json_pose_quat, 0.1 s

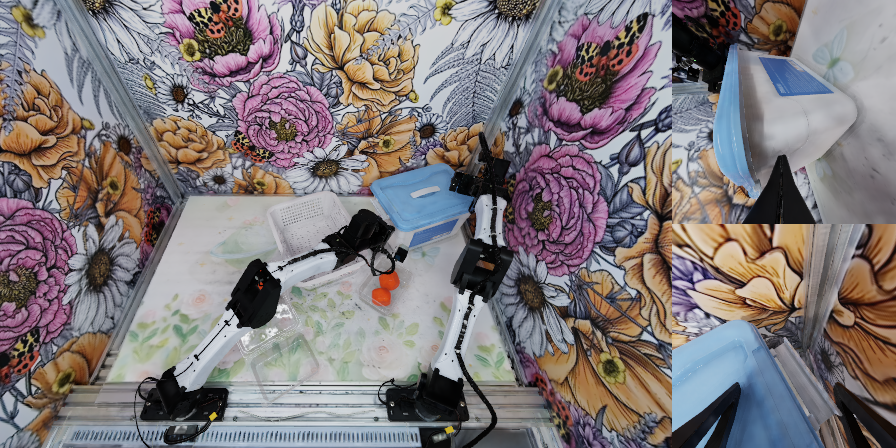R 644 -531 184, 84 -8 -54, -18 -98 -13, 94. L 469 -252 141, 60 -72 -36, -23 28 -93, 0. Camera -123 -68 867, 64 -1 -76, 0 -100 1
{"right": {"position": [0.644, -0.531, 0.184], "rotation": [0.013, -0.871, 0.109, -0.479], "gripper": 0.094}, "left": {"position": [0.469, -0.252, 0.141], "rotation": [0.193, -0.278, 0.775, -0.533], "gripper": 0.000}}

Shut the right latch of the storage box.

{"right": {"position": [0.635, -0.520, 0.191], "rotation": [0.009, -0.877, 0.108, -0.467]}, "left": {"position": [0.470, -0.254, 0.139], "rotation": [0.194, -0.281, 0.774, -0.533]}}
